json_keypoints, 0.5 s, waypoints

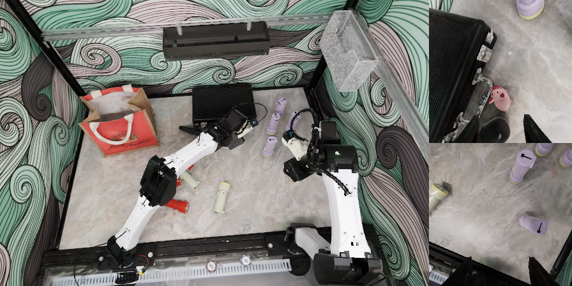R 210 -297 229, 33 15 -93, 42 -91 0, 60. L 438 -136 91, 53 -31 -79, -82 -41 -40, 46. Camera -111 -27 979, 50 -2 -87, -7 -100 -2
{"right": {"points": [169.9, -315.5, 340.7, 193.1, -260.6, 229.0, 226.8, -333.5, 229.1]}, "left": {"points": [374.1, -98.4, 185.8, 410.8, -148.9, 78.1, 465.4, -122.1, 104.5]}}

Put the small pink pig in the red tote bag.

{"right": {"points": [169.7, -315.5, 340.7, 193.1, -260.6, 229.1, 226.9, -333.5, 229.3]}, "left": {"points": [396.8, -108.0, 162.8, 430.9, -157.7, 53.9, 484.9, -127.3, 77.0]}}
